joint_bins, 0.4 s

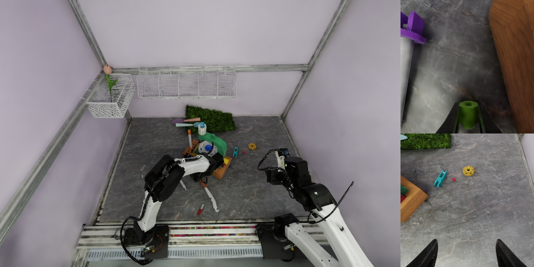R joints 15 38 45 -51 9 9, 221 -282 202, 71 0 -70, 0 -100 0, 66. L joints -53 118 78 -53 -31 -94, 302 89 20, 34 37 -87, 70 -72 -3, 21. Camera -113 59 888, 63 -1 -78, -2 -100 0

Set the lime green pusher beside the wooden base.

128 128 128 128 128 128 186 133 88 109 131 130 165 40
